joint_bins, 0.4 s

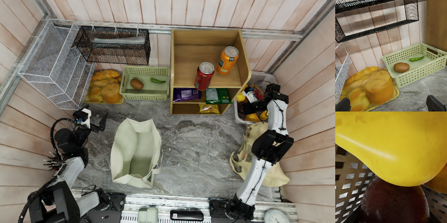R joints -19 150 140 -71 -22 -37, 525 -422 46, 25 32 -91, 36 -90 -22, 65. L joints 24 80 28 47 40 15, 388 356 218, 96 -29 -6, -29 -93 -21, 93. Camera 73 -2 930, 42 3 -91, 6 -100 0

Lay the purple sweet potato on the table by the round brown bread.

122 92 110 125 114 123 166 126 106 144 115 157 145 255
